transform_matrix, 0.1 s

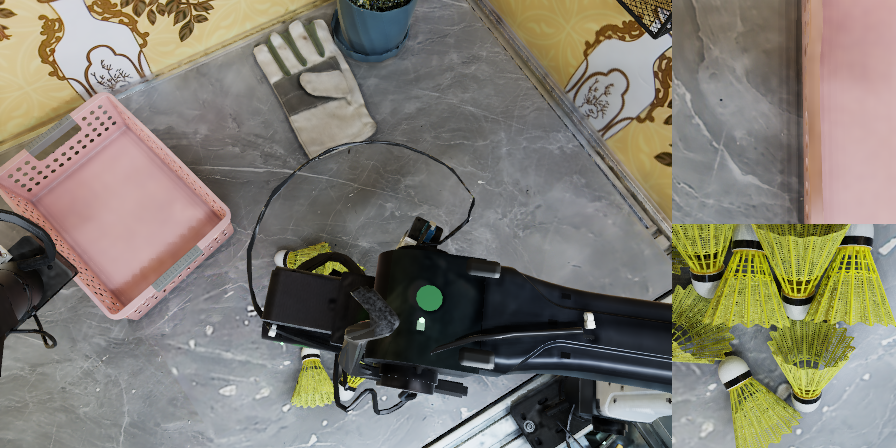R 200 -73 185, 11 -1 -99, -81 -58 -8, 88. L 468 246 129, 49 5 -87, 28 -96 10, 53. Camera 159 -3 745, 28 -16 -95, -49 -87 0
right matrix: 0.580 -0.808 0.106 0.200 -0.812 -0.584 -0.009 -0.073 0.069 -0.081 -0.994 0.185; gripper: 0.088
left matrix: 0.828 0.275 0.489 0.468 0.290 -0.956 0.048 0.246 0.480 0.102 -0.871 0.129; gripper: 0.053

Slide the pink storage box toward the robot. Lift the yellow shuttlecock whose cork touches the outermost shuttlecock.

right matrix: 0.562 -0.827 0.026 0.184 -0.826 -0.563 -0.036 -0.070 0.044 -0.001 -0.999 0.189; gripper: 0.087
left matrix: 0.850 0.289 0.441 0.471 0.304 -0.952 0.037 0.241 0.431 0.103 -0.897 0.128; gripper: 0.050
